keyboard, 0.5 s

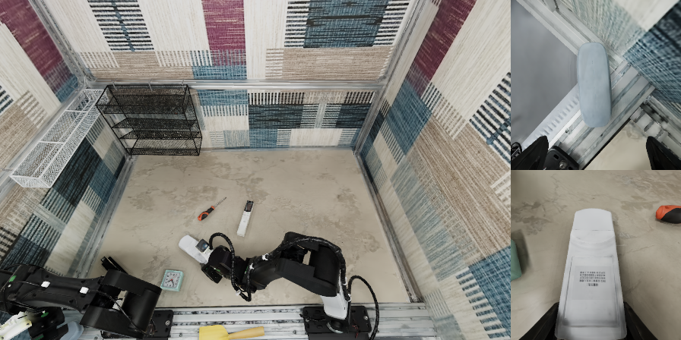R -177 863 303, -66 59 46, 56 -1 83, 55. L -565 758 87, -32 90 -28, -69 -2 73, 92. Camera 890, -1 77 64, 100 1 0

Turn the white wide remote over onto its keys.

R> r1 x19 L> r1
